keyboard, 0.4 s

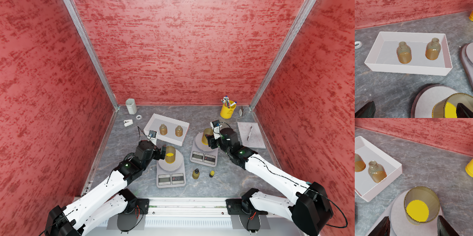R 194 682 455, -28 50 82, 93 -7 36, 53. L -112 688 396, 24 50 84, 96 1 -28, 90. Camera 872, 0 76 65, 100 0 0

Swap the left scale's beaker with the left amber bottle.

R> a50 f8 w20 k2 q5 x1 L> d13 f2 s11 k2 e3 j1
